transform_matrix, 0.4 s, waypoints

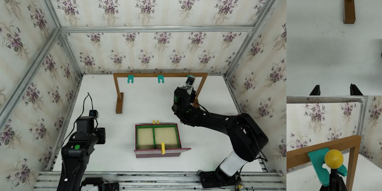R 427 -218 251, 81 -59 -3, -59 -81 -1, 12. L 238 280 180, 63 -6 -78, -9 -100 0, 38. Camera -109 95 891, 61 -6 -79, -10 -99 0
right matrix: 0.022 -0.593 0.805 0.427 -0.029 -0.805 -0.592 -0.218 0.999 -0.010 -0.035 0.251; gripper: 0.012
left matrix: 0.773 -0.093 0.628 0.238 -0.072 -0.996 -0.059 0.280 0.631 0.000 -0.776 0.180; gripper: 0.038

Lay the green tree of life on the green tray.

right matrix: 0.026 -0.598 0.801 0.417 -0.022 -0.802 -0.598 -0.219 0.999 -0.002 -0.034 0.245; gripper: 0.000
left matrix: 0.771 -0.096 0.630 0.239 -0.079 -0.995 -0.054 0.281 0.632 -0.008 -0.775 0.180
